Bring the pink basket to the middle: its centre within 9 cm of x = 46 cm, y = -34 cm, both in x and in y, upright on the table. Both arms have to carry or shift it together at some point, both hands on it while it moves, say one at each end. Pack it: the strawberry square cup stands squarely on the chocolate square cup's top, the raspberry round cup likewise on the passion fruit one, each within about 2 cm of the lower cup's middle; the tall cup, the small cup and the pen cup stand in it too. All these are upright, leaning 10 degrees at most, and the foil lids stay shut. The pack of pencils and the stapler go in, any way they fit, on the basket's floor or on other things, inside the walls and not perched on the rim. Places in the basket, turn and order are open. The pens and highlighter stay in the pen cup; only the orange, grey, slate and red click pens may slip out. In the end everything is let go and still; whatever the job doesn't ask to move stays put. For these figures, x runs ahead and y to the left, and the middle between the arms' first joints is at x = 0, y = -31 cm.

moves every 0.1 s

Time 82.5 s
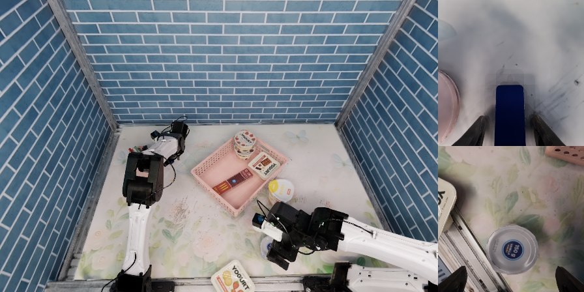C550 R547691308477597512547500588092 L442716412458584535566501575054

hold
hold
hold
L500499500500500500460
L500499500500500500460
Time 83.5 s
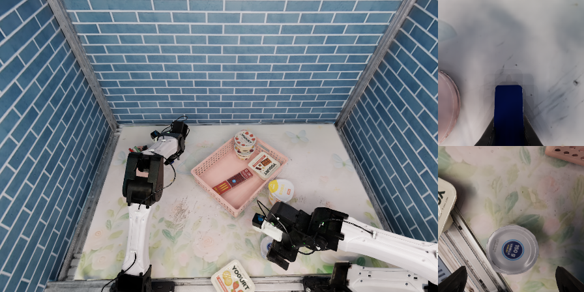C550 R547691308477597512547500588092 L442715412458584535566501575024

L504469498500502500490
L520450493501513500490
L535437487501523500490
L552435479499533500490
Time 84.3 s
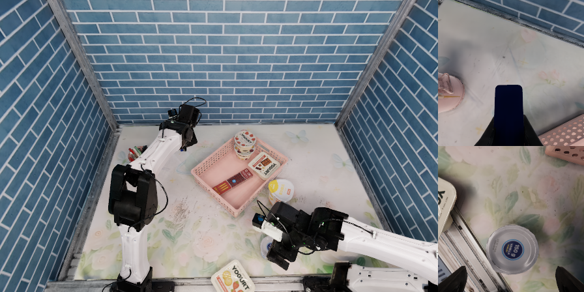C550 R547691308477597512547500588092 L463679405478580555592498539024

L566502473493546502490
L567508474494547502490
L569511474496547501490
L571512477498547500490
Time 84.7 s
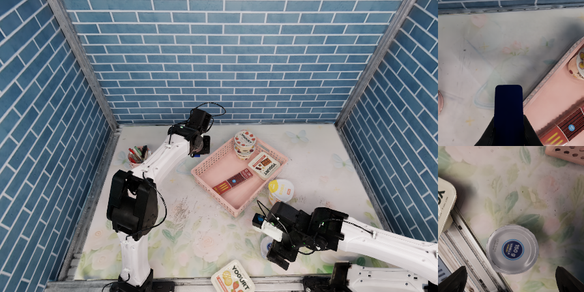C550 R547691308477597512547500588092 L484678395502584554600502492024

L572514477499548499490
L573517477500548498490
L573519477500548497490
L572524477500547497490
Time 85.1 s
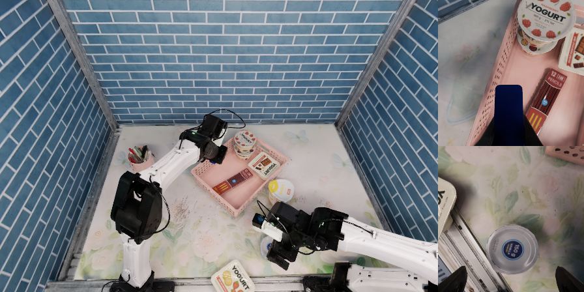C550 R547691308477597512547500588092 L503680388525584548587503451024

L572531477499547497490
L564535480498541498490
L555534484498535498490
L539522491499524497490
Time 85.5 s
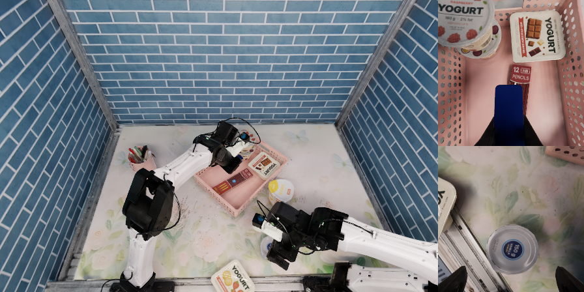C550 R547691308477597512547500588092 L519687382539585535564502423024

L526512497500516496490
L518508500500510496490
L514510501499507496490
L513512500499505496490
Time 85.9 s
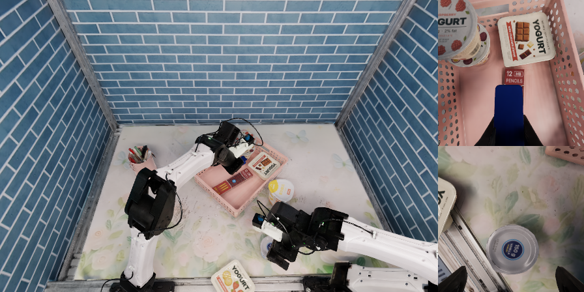C550 R547691308477597512547500588092 L521687381541585534559503419024

L513512501498505496490
L511512500498504497490
L507510499498503498490
L504504499
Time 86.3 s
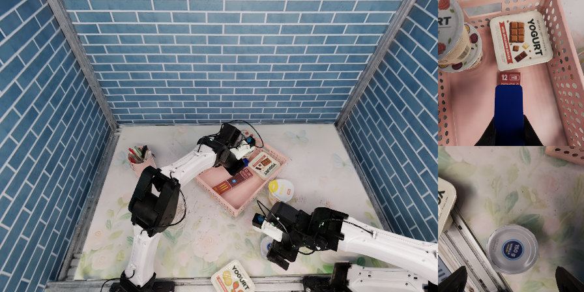C550 R547691308477597512547500588092 L524690382545584530556500417024

L502498500
hold
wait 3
L501507501
L503514503
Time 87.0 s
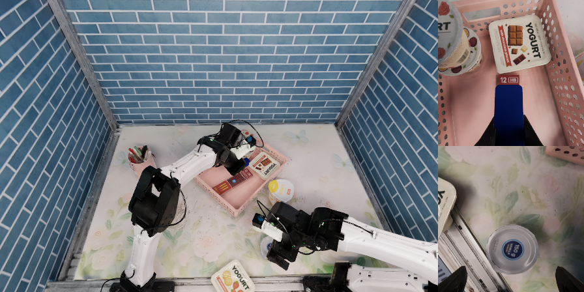C550 R547691308477597512547500588092 L524690382546583531555500417024

L503527504
L501539502
L499545499
L499535498
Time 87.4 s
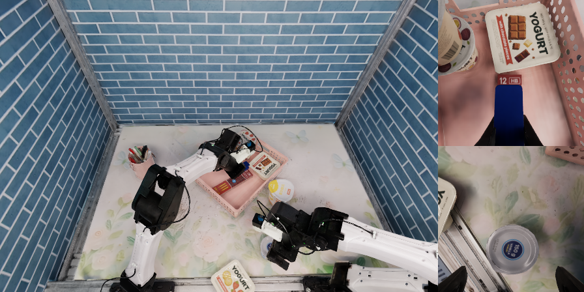C550 R547691308477597512547500588092 L525699382546584530555500417024

L500526501
L501520502
L501521501
L499524499
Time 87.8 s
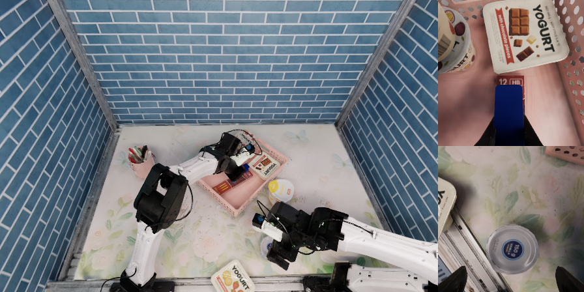C550 R547691308477597512547500588092 L525702383547582531555500417024

L498523498
L498521497
L498520498
L498520498
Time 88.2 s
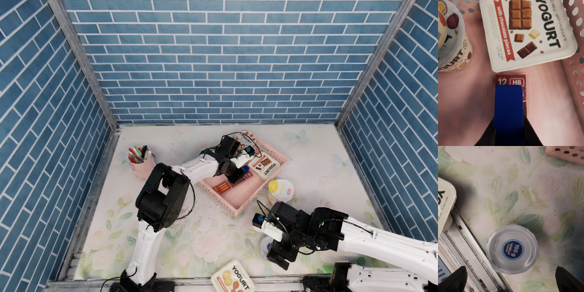C550 R547691308477597512547500588092 L525705383547582532555501417024

L498520497
L497518496
L497515496
L498513497
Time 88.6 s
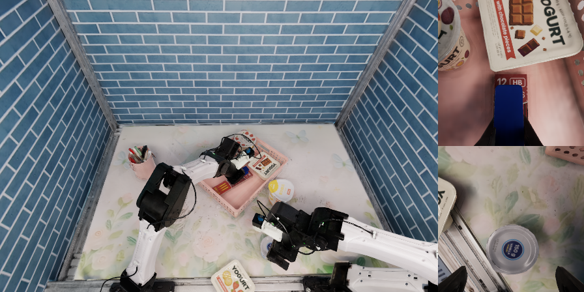C550 R547691308477597512547500588092 L525708383547582532555501417024

L498512497
L497512496498499502490
L497511496498499502490
L497507497
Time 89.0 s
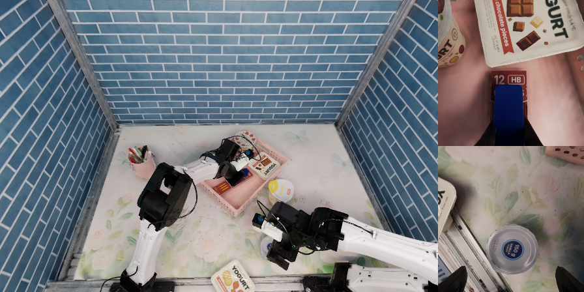C550 R547691308477597512547500588092 L525710382546583530555500416024

L499503500
hold
hold
hold
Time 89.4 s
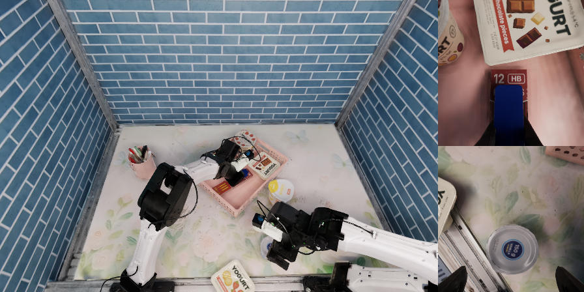C550 R547691308477597512547500588092 L525710382546583531555500417024

hold
hold
L500500500500500500516
L500500500500500500516
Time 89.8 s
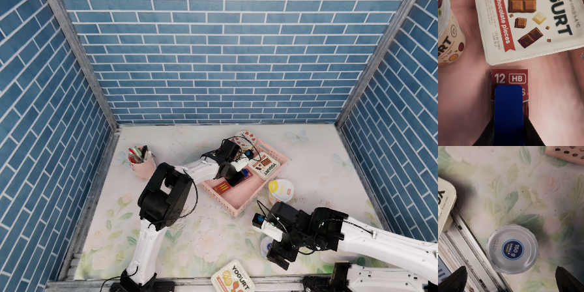C550 R547691308477597512547500588092 L525710383546583531556500417033

L500500500500500500512
hold
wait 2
R497509502 L500484499
R495519504 L499469499
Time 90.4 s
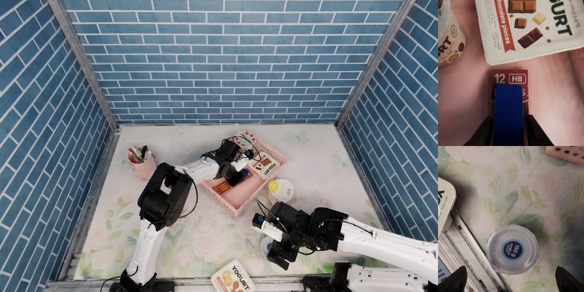C550 R547692308477597512547500588092 L525710382545584530556500417039

R495522504 L499447498
R494520504 L499426498
R493513505 L485420478497502499500
R493511505 L471423457492503499500
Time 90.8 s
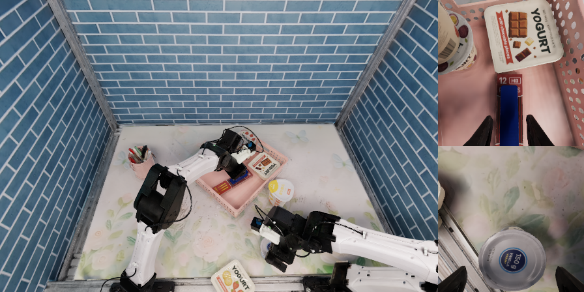C550 R547698308478597511547500588092 L524695381545584529555499417039

R494511504 L456447434486504500500
R495511504 L450473420481506500500
R495511504 L443494413478506501500
R495511503 L444500414478507501500
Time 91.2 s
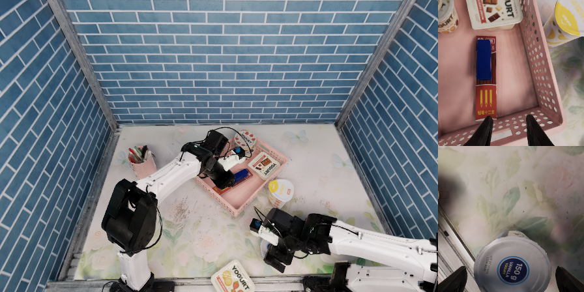C550 R546701308478597512547500588092 L510686359545588514553486416039

R496508503 L447491416479507500500
R496505503 L450482417481507498500
R496502503 L452473419481507497500
R497502503 L452470417481508497500
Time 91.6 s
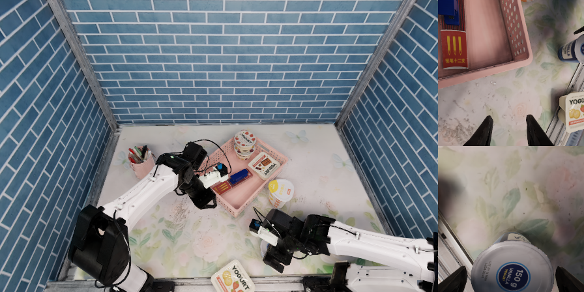C550 R546703309477597512547500588092 L495682337546589498550473418039

R498502502 L460471427482507498500
R498502502 L466475434483507499500
R499502501 L479484452486505499500
L488491467489504499500
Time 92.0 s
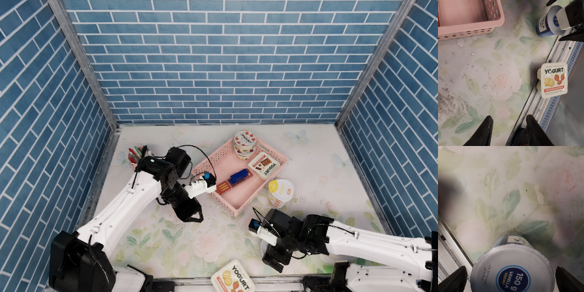C550 R546703309477597512547500588092 L487676323545588487547464419039

L494494478493503498500
L496494484495502497500
L497494486496501497500
L497494487496501497500
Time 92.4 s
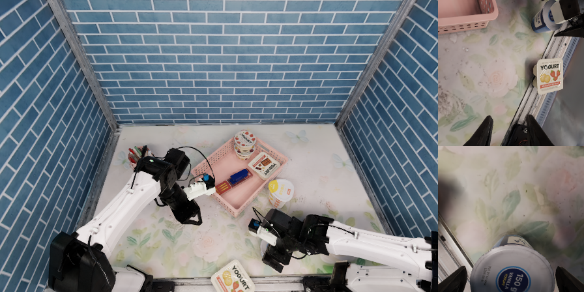C550 R545703309477597512547500588092 L486675321546588484545462420039

L497495489497501498500
L499496492
L499498496
hold
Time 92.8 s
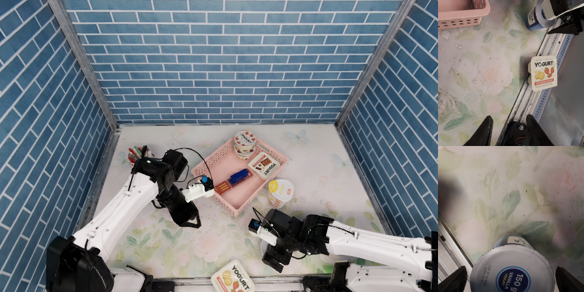C550 R545703309477597512547500588092 L485674318547586481544459420039

hold
hold
hold
R500500500499500500467
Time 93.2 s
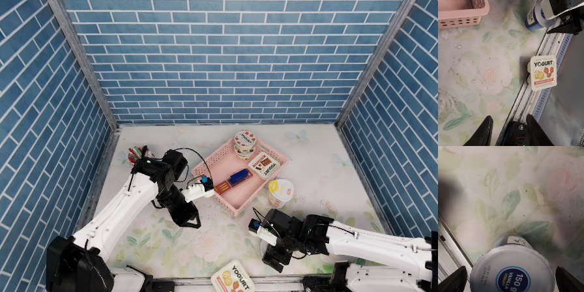C550 R545703309477597512547500588084 L485674318547586481544458420039

R500500500499500500467
R500500500500500500483
R500500500500500500489
R500500500500500500489
R500500500500500500489
R500485502
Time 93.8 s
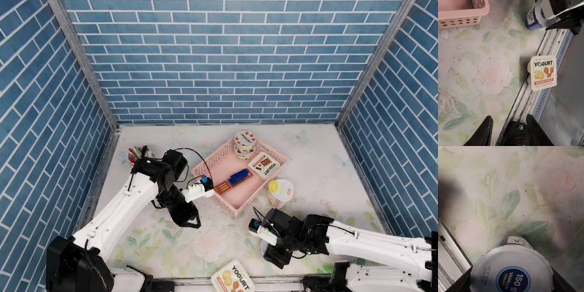C550 R546703309477597512547500588071 L485674318547586481544458420039

R499470503
R493451521
R485436538501498502490
R481433552501497502490
